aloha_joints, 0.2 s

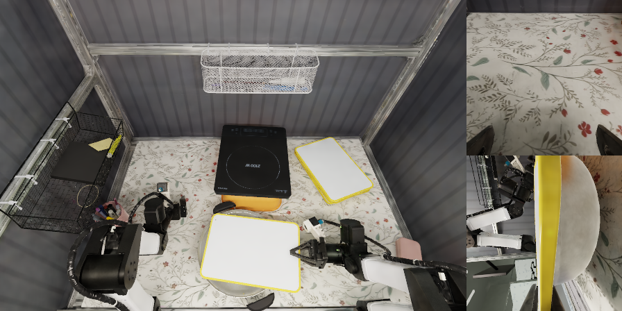R joints 4 80 12 20 -78 43, 182 -125 99, 6 99 -14, -3 -14 -99, 8. L joints 1 100 26 47 1 0, 404 311 46, 88 0 -47, 0 -100 1, 92. Camera -43 62 878, 62 0 -78, 0 -100 -1
[0.021, 1.751, 0.446, 0.819, 0.019, -0.003, 1.00, 0.062, 1.393, 0.216, 0.344, -1.369, 0.756, 0.08]

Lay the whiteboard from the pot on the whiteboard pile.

[0.021, 1.751, 0.446, 0.819, 0.019, -0.003, 1.00, 0.073, 1.410, 0.221, 0.340, -1.323, 0.754, 0.00]
